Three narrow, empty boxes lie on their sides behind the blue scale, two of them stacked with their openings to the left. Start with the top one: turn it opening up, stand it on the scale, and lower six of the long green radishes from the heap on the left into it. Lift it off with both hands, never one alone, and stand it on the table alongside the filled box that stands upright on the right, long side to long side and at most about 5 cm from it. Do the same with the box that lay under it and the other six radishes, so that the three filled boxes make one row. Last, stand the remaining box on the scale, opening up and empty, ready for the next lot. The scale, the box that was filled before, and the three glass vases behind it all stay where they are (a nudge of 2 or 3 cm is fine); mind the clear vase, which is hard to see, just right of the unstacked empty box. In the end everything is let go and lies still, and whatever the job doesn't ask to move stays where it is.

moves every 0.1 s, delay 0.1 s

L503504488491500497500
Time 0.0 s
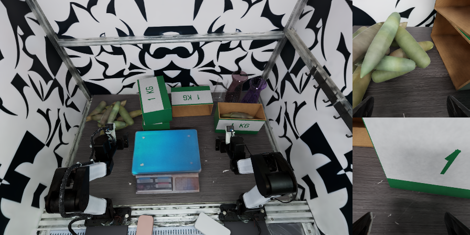C555 R568726376496552585599494508091 L422714378505540591600497496092

L505507476482501494500
L510456485494502486500
L515404500509503478500
L520399518515503466488
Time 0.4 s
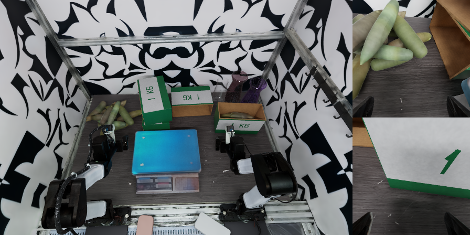C555 R568726376496552585599494508091 L423714373507549587600493496092

L521421524512504458488
L523468524500507453484
L525487525496509450490
L527480528497510449488
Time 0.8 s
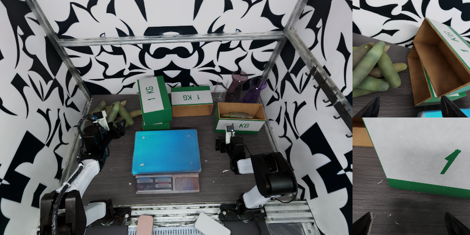C555 R568726376496552585599494508091 L428689379521531593592461493076

L527468530500511449493
L528459532500512450493
L528458531499514451500
L526460531497516454500
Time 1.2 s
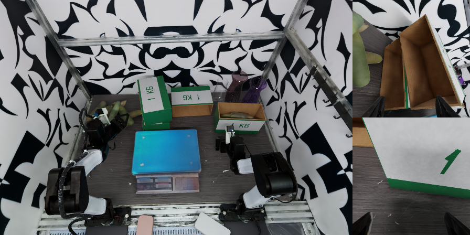C555 R568726376496552585599494508091 L435692388540526588562421495063

L524462531496517456500
L520468529496516463500
L517473526496514468500
L513477518498511478500
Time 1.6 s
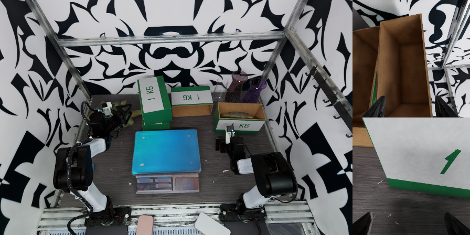C555 R568726376496552585599494508091 L442688400559511580518402500061

L510480513500508484500
L507481506503506491500
L505482503504504495500
L503484502505503498500
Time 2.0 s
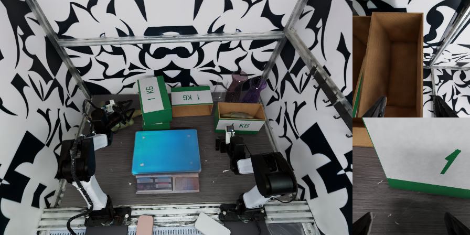C555 R568726376496552585599494508091 L444687404565505576502400504061

L503485502505503499500
L502485502505502499500
L502486502505502500500
L502489502505502500500
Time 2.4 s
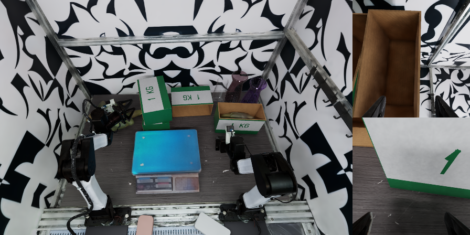C555 R568726376496552585599494508091 L444685404566503575501400503061

L501494501503501500500
hold
hold
hold
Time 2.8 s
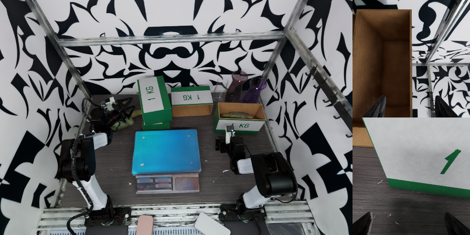C555 R568726376496552585599494508091 L445683405567500575501400499061

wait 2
L508504509499498500500
L516507517498497500500
L529504523
L537500525499499500500
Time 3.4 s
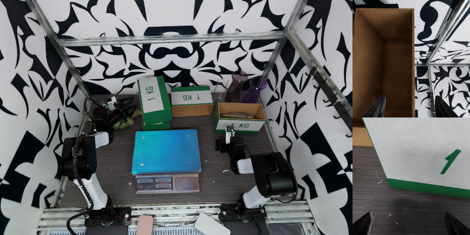C555 R568726376496552585599494508091 L446684406567500574501400500061

L532497522500499500500
L524498519
L510502513498497500485
L502504508497496500485
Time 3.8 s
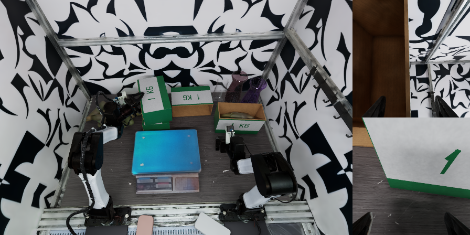C555 R568726376496552585599494508091 L459682413569498572500400497058

L498505505497497500492
L498505504497497500500
L499505503497497500500
L499504504497497500500
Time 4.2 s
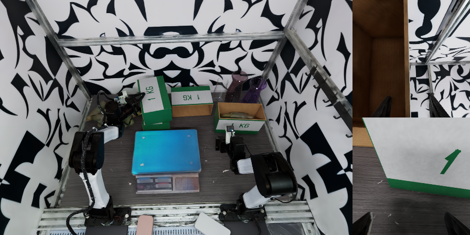C555 R568726376496552585599494508091 L460682414569498573500400497047

L499504503498498500500
L500503502
hold
hold
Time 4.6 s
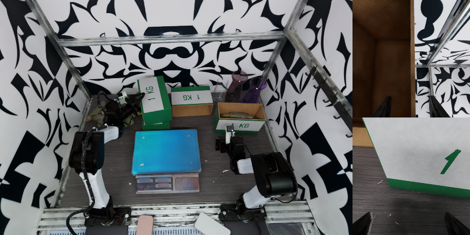C555 R568726376496552585599494508091 L459683415567500574500400499047

hold
hold
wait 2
L500499499500500500460
L500499499500500500460
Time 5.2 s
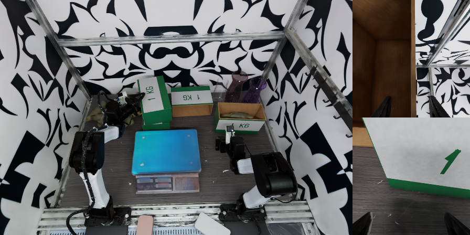C555 R568726376496552585599494508091 L459683415567500574500400499037

L500499499500500500473
L500502499
L500502499
L500502499
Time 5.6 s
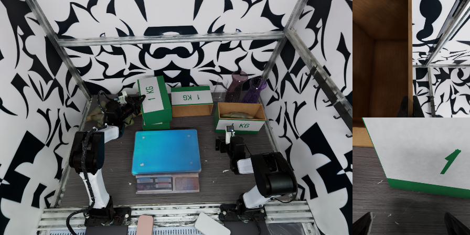C555 R568726376496552585599494508091 L459683415567499574500400499004

L500502499
L500502499
L500502499
L500502499
L500502499
L500502499
L500502499
L502509496494502506497
L504516492488504511497
L509501479489509520497
L512489467490513527497
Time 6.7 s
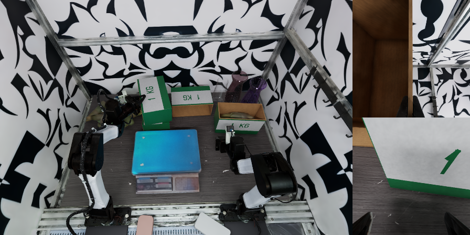C555 R568726376496552585599494508091 L459681414567504574505400501004

L516487453491517531497
L519488446492520533497
L521487443495521533497
L521484443497522534497
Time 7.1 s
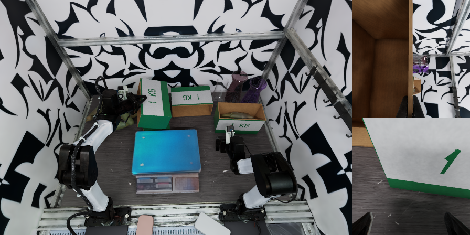C555 R568726376496552585599494508091 L462675406570525567531405504004

L520483444501522533497
L518480446504520533497
L518480448508519532497
L517478450511519532497
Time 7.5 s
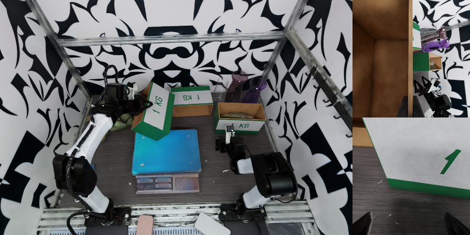C555 R568726376496552585599494508091 L472669389570553549564423492004

L518480451515519530497
L518481453518519528497
L518487452519518527497
L518490453520518526497
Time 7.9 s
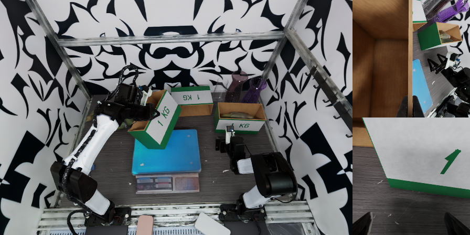C555 R568726376496552585599494508091 L481667372560570538580449468004

L518492455520518524497
L517496456520517524497
L524497457520517520497
L531496459521517517497
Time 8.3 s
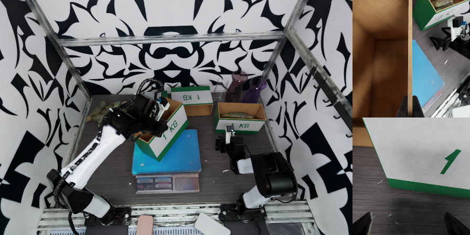C555 R568726376496552585599494508091 L491667354550579536578478441004

L529505466517515511497
L523515474513511507497
L510521490509504503497
L505518504507499499497
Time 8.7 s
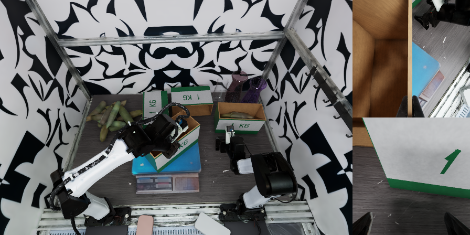C555 R568726376496552585599494508091 L501674337544584533563497423004

L504508512507496495497
L506501513507496492497
L505503510505495494497
L503506509503496495497
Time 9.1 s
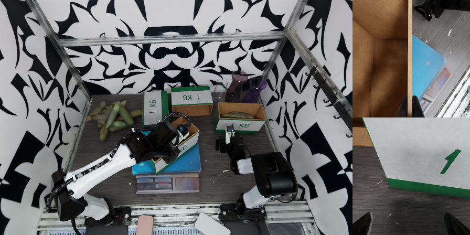C555 R568726376496552585599494508091 L500681337542584534562500422004

L503504509502496497497
L502503509502495497497
L502502507501496498497
L501502508501496498497
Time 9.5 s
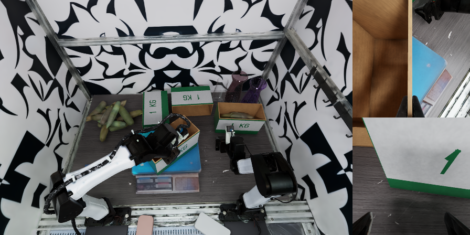C555 R568726376496552585599494508091 L501682337544582536562501422004

L500502508501495498497
L501502507501496498497
L501501505501496499497
L500500504500497499497
